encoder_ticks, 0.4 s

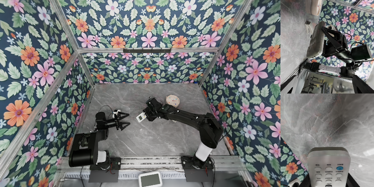R joints 47 102 73 -26 -2 97, 312 32 119, 37 44 -81, -64 -51 -57, 49. L joints 5 79 15 51 79 -93, 247 160 159, 26 -96 -6, 27 1 96, 88. Camera -127 73 901, 64 0 -77, -1 -100 0
2582,3203,2880,1754,2027,3152,49,2105,2944,2219,2631,2950,993,88

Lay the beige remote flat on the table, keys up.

2595,3370,3144,1371,2042,3138,30,2106,2944,2218,2641,2950,991,88
